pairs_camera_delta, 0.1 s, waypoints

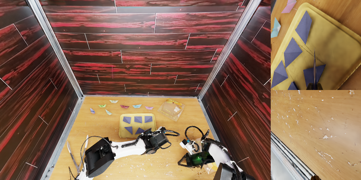R 262 431 702, -71 50 49, 70 45 56, 0. L 94 296 829, 4 -11 99, 53 84 7, 2. Camera 888, -1 -70 -71

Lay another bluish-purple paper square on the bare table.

R: position x=-17 y=-16 z=+14 rotation rx=-0.1 ry=-0.1 rz=-0.3 | L: position x=-20 y=+20 z=-24 rotation rx=-0.4 ry=+9.6 rz=+7.6 grip=-1
